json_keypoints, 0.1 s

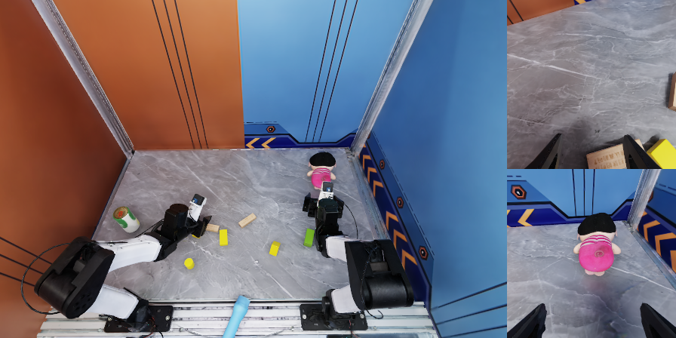R 383 -324 119, 92 -19 -34, -19 -98 4, 93. L 336 140 75, 74 -34 -58, -47 -88 -8, 59. Camera -129 -65 899, 65 0 -76, -1 -100 -1
{"right": {"points": [272.6, -301.0, 160.1, 393.7, -268.7, 116.8, 372.3, -379.4, 121.3]}, "left": {"points": [247.5, 181.3, 144.5, 317.4, 105.4, 71.6, 354.8, 175.0, 78.0]}}

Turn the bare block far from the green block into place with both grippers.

{"right": {"points": [272.6, -301.0, 160.1, 393.8, -268.7, 116.9, 372.3, -379.4, 121.4]}, "left": {"points": [252.7, 130.3, 148.6, 289.3, 40.3, 69.7, 341.5, 89.0, 70.6]}}
